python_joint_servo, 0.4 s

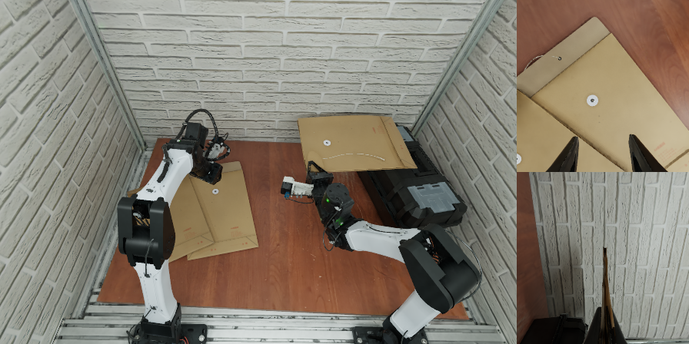R joints 33 96 46 52 22 -92, 440 -98 234, 98 17 2, -3 2 100, 4. L joints -6 113 101 -54 8 18, 463 226 146, 38 -19 -91, -44 -90 0, 48. Camera -120 70 889, 63 0 -78, 1 -100 1
right.servo_j([0.582, 1.680, 0.810, 0.901, 0.392, -1.603])
right.gripper.move(0.004)
left.servo_j([-0.113, 1.969, 1.759, -0.951, 0.143, 0.315])
left.gripper.move(0.048)

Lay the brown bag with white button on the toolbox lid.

right.servo_j([0.396, 1.614, 0.726, 0.869, 0.200, -1.586])
right.gripper.move(0.000)
left.servo_j([-0.037, 1.958, 1.655, -0.794, 0.299, 0.512])
